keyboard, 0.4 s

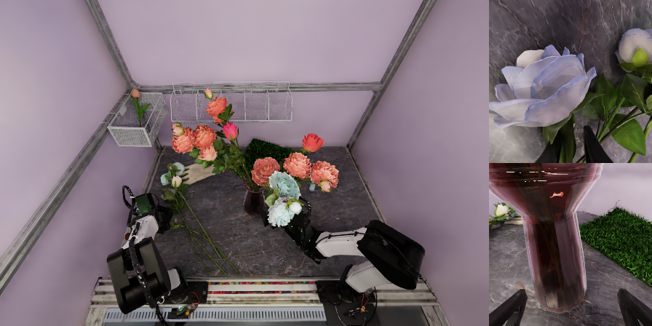R 98 760 418, -52 24 82, 85 2 53, 93. L -350 836 395, -5 88 48, 30 -44 85, 22. Camera 878, -1 76 65, 100 1 0

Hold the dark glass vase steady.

R> d7 f2 w2 i2 q4 j1 L> d4 r19 s11
